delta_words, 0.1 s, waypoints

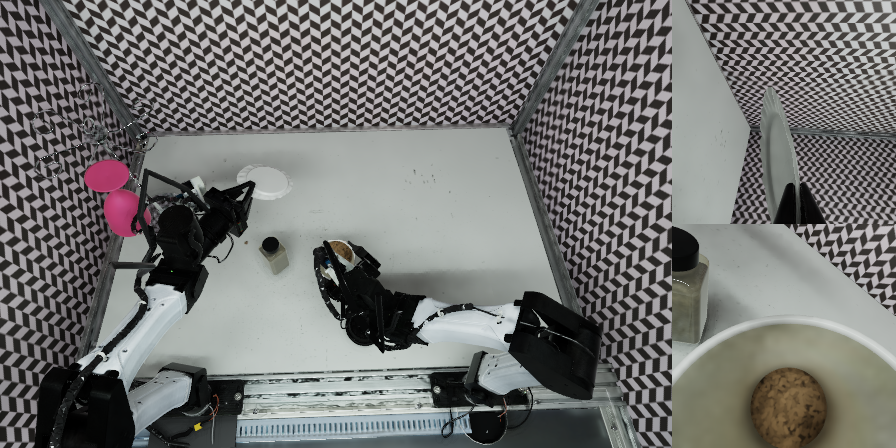R 4 805 350, -41 43 80, 71 -41 58, 79. L -177 664 450, 51 8 86, 3 -100 7, 3. Camera 927, 0 88 48, 100 0 0

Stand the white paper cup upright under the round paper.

R right 5 up 6 away 23 tipnear 14 tipleft 3 close 2 L right 0 tipaway 0 close 3
